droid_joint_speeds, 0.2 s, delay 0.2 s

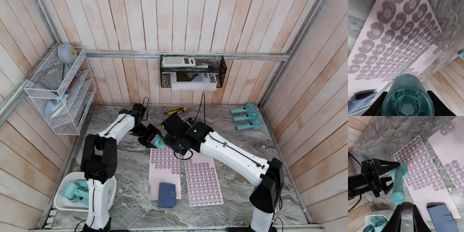R joints 50 108 104 -57 11 77, 327 29 213, 45 24 -86, -41 -80 -44, 19. L joints -14 124 101 -59 40 -55, 407 96 97, -5 -64 -76, 65 -61 46, 54. Camera -93 48 896, 64 -3 -76, -2 -100 3

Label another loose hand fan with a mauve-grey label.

[0.00, -0.01, -0.01, 0.01, -0.02, -0.03, 0.83, 0.00, -0.02, -0.02, 0.03, 0.00, -0.04, 0.87]
